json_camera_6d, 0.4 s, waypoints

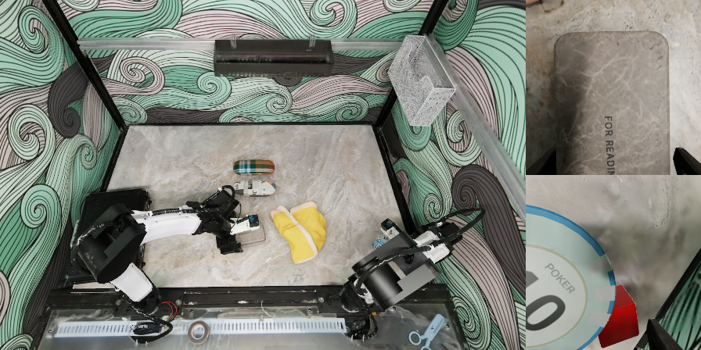R 450 255 920, 9 30 95, 82 -56 10, 57. L -85 212 958, 40 45 80, 19 81 -55, 86. Camera 933, 1 -56 -83
{"right": {"position": [0.450, 0.255, 0.920], "rotation": [-0.562, -0.771, 0.298, 0.822, -0.561, 0.098], "gripper": 0.057}, "left": {"position": [-0.085, 0.212, 0.958], "rotation": [0.897, -0.372, -0.238, 0.190, 0.811, -0.553], "gripper": 0.086}}

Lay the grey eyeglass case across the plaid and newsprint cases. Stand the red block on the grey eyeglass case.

{"right": {"position": [0.450, 0.253, 0.925], "rotation": [-0.562, -0.778, 0.280, 0.823, -0.560, 0.096], "gripper": 0.057}, "left": {"position": [-0.083, 0.211, 0.961], "rotation": [0.895, -0.374, -0.241, 0.193, 0.815, -0.547], "gripper": 0.087}}
